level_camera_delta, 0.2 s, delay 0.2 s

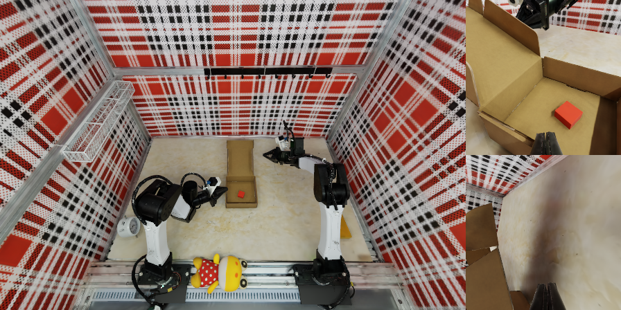R 170 802 654, -81 41 42, 52 84 18, 0. L -46 819 455, 87 20 45, 47 -3 -88, 0. Camera 882, -1 77 63, 100 1 0

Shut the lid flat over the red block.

R486517504496491514500 L495528490489498505500
